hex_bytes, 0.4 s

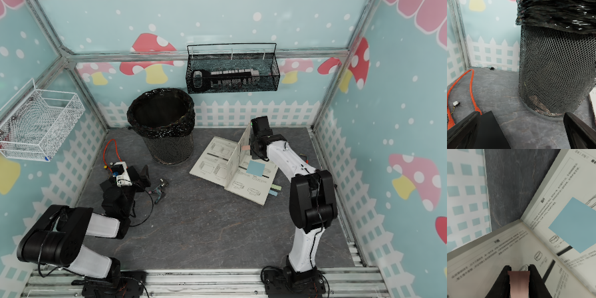R 140 737 604, -3 79 61, 9 61 -79, 17. L -356 738 487, -3 7 100, 99 -10 4, 93. Camera 882, 0 78 63, 100 0 0

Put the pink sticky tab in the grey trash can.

6936997E3A2D7CD64FDED800800800800800800002
